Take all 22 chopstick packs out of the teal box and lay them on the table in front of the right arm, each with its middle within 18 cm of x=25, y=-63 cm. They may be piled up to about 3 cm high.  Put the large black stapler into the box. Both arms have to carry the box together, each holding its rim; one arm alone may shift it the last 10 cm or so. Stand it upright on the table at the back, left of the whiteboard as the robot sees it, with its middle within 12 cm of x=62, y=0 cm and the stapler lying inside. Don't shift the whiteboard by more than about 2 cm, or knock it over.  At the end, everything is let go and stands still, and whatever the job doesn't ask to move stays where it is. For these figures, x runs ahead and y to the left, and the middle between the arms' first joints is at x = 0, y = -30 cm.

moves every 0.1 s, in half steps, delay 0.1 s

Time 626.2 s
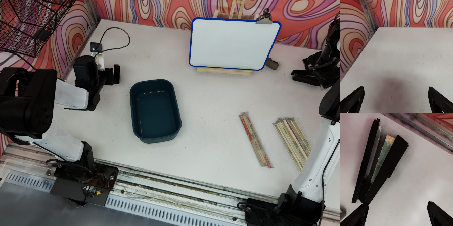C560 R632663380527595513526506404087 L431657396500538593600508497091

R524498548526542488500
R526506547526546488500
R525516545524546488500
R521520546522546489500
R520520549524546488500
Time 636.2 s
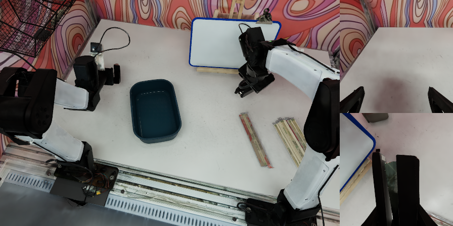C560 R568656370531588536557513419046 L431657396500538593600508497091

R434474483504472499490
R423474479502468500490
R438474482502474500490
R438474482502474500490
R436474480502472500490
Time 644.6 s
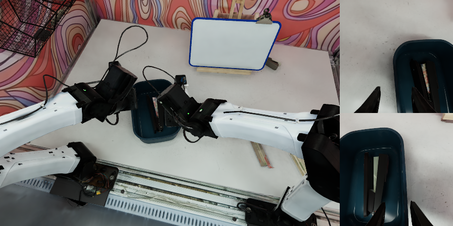C560 R499657343480575563598514515038 L458654354508577563599485506044

R509482512512504505500 L492502475490488502500
R509484510509504504500 L493500479492490502494
R505484511509502504500 L495498481493492504494
R506486509507502502500 L496498482493492504500
R508486508507502502500 L498498482493494504500
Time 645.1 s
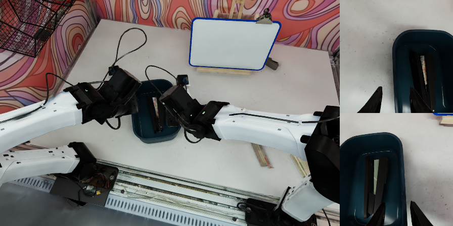C560 R499657343479573565598515515038 L459655349508581559598483510039

R508486508505504503500 L496500482493494504500
R506488507505502503500 L494498485495494503500
R503494505 L491498490497494505500
L490496494497496505500
L489496496499496506500
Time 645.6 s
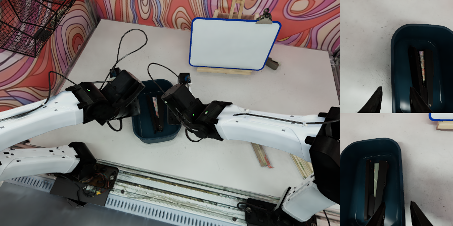C560 R500655344478570568598516515038 L460655347508582556598482513039

L491496496499498506500
L491496496499498506500
L491496498499498506500
L492498500
L494500499
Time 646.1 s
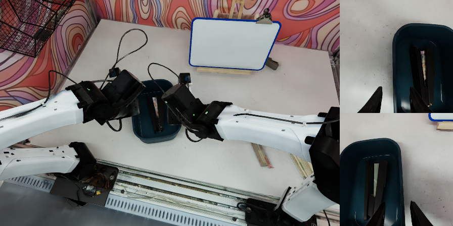C560 R500655344478570568598516515038 L460655346506583556598484513039

hold
hold
hold
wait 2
R499514506 L505514505500498498500
R500526516 L507530511
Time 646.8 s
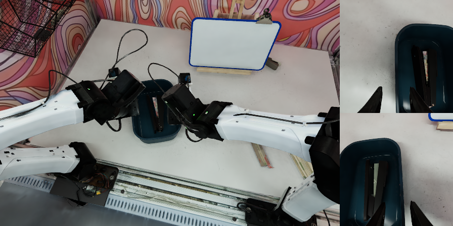C560 R500655345478570568598516515038 L459655346504583556598485514039

R496546526500498500500 L510550518500496498500
R491564533 L509568520500494500500
R488574526495494497500 L507568521
R484570520496494499500 L506558523503496495500
R482550512499494502500 L505540521504498493500
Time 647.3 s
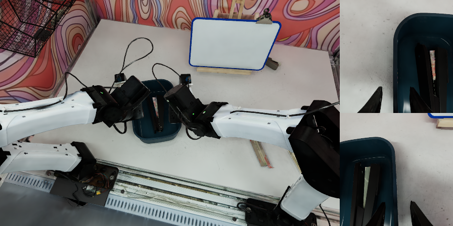C560 R502662350480570568598515513038 L461665348502584555598488516039

R482538510499494502500 L504530518505500495500
R485528506499494502500 L504520509
R486522503 L503516503
R489520498 L498512500
R491522496494496499500 L496514499
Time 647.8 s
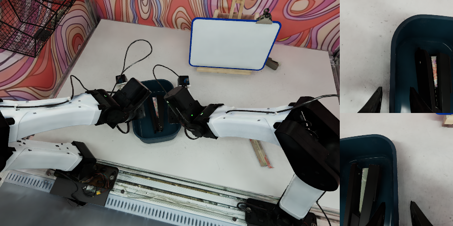C560 R500665352478569569598516515038 L462667351503582557597484517039

R493524496494498499462 L495516497496502501461
R493524496494498499462 L495516495496502501461
R495520497496498499485 L495514495496502501483
R495516495 L499512494
R495516495 L501512494
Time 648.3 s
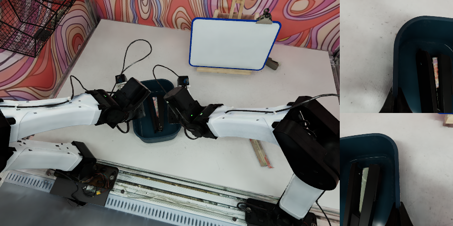C560 R500666352478569569598516515005 L461668352503582558597485517005

R495516497 L500512492
R495500495 L500496492
R497486495 L500482492
R499470494 L500466490
R499456494 L502452491
